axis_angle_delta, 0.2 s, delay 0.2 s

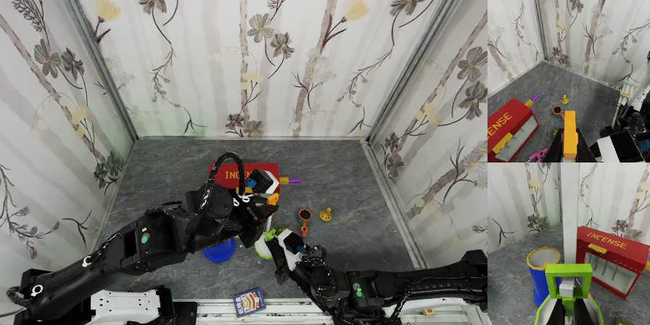R 129 -5 256, 76 63 -15, 64 -77 0, 10. L 142 9 417, 49 -80 -35, -85 -52 2, 13. Camera -123 75 891, 63 -2 -77, -1 -100 1

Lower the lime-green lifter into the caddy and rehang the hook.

right rotation: -1.00 0.00 0.01 0.1; gripper: 0.5
left position: -0.2 0.1 0.4; rotation: -0.89 -0.21 -0.41 0.9; gripper: 0.0
